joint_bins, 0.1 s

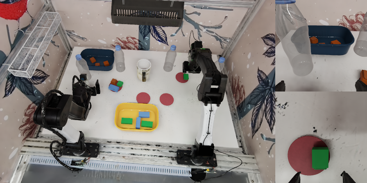R joints 1 135 121 -59 0 0, 530 -297 73, 27 0 -96, 2 -100 1, 54. L joints -1 89 13 65 -6 0, 372 315 116, 97 9 -22, 9 -100 -2, 91. Camera -192 -7 946, 53 3 -85, 7 -100 1

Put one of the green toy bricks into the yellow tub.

128 128 126 130 128 128 155 128 128 128 128 128 128 255
